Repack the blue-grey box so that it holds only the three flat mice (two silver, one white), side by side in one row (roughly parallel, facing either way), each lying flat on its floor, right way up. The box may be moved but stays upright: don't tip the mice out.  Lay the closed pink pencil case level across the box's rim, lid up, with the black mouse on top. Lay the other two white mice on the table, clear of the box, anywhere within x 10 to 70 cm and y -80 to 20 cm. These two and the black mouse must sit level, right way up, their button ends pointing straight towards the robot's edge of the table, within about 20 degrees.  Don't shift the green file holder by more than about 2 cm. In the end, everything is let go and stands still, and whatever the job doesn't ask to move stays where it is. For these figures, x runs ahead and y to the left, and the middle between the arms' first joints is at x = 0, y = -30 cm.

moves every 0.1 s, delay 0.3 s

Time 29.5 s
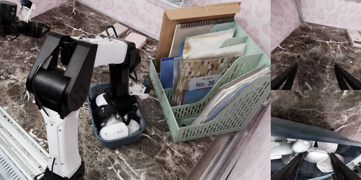C549 R489659360500597477555481418064 L392652482541549577590493456089

R499500499499500500486
R499500499
R500500499
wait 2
R501496501
R502492503
R503485507
R504477511
R504465513
R503457511
R500445505
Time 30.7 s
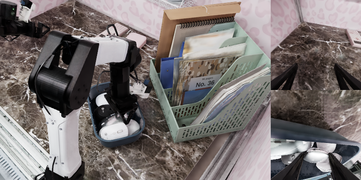C549 R489658360500597475555479419060 L392652482541549577590493456089

R497438499
R495454495
R494473493
R493489492498500502490
R495493496
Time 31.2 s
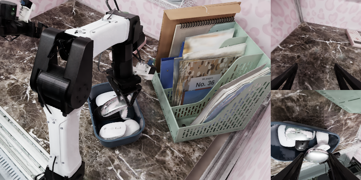C549 R492640365502598478554481418060 L392652482541549577590493456089

R496494500
R497495502
R498495502
R499495502
R500495502
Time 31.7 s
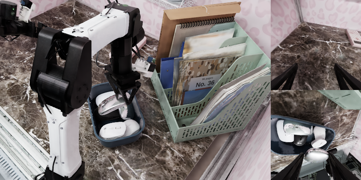C549 R491637363500597474554478419060 L392652482541549577590493456089

R500496502
R500498502
R500499502
R500500502
hold
